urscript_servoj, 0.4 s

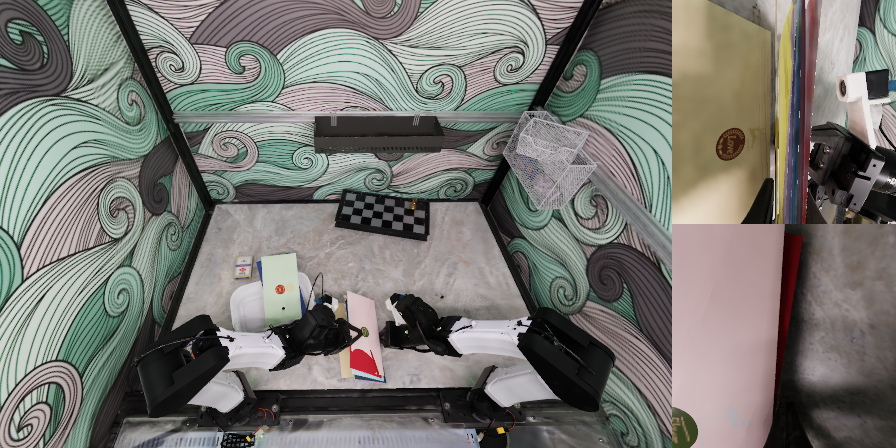R joints 45 81 21 5 -15 49, 176 -67 13, 22 58 -78, 9 -81 -58, 0. L joints -54 79 19 25 12 -74, 166 5 65, 29 -77 -56, 6 -57 82, 16. Camera -151 66 890, 66 -1 -75, -1 -100 0
servoj([0.7848, 1.4112, 0.3727, 0.0878, -0.2583, 0.8616]) # right
rq_move(255) # right
servoj([-0.9495, 1.3820, 0.3369, 0.4283, 0.2093, -1.2922]) # left
rq_move(211) # left

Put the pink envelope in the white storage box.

servoj([0.7286, 1.2255, 0.4325, -0.2179, -0.2788, 0.8164]) # right
servoj([-0.9243, 1.2545, 0.3807, 0.2824, 0.2413, -1.2822]) # left
rq_move(255) # left
